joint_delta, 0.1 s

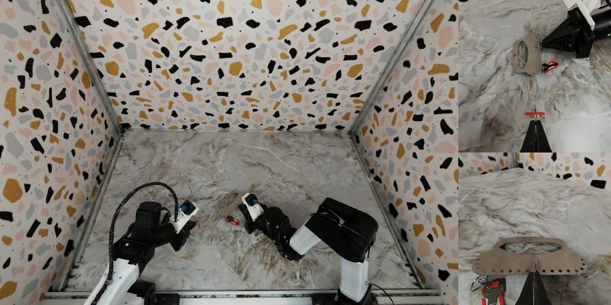R joints 46 114 30 65 4 1, 312 5 41, 70 63 -32, 67 -74 1, 2. L joints -12 43 22 -22 32 25, 214 172 112, 50 -64 -58, -78 -63 2, 2. Camera -115 75 875, 64 -2 -77, -1 -100 2

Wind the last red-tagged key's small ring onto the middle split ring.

R501523497494500506498 L500500500500500500498
